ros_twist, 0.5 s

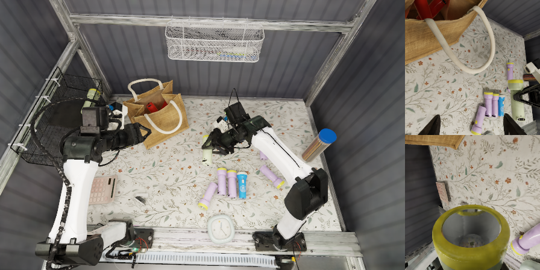R 300 -10 222, -4 71 -70, -6 -70 -71, 34. L 299 228 321, 57 -47 -67, -1 -83 56, 61. Camera -98 6 968, 53 1 -85, 2 -100 0

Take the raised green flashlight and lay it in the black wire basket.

right_twist: {linear: {x: 0.028, y: 0.093, z: 0.040}, angular: {x: 0.29, y: 0.00, z: 0.03}}
right_gripper: {position: 0.000}
left_twist: {linear: {x: -0.055, y: -0.102, z: -0.035}, angular: {x: -0.36, y: 0.07, z: -0.03}}
left_gripper: {position: 0.062}
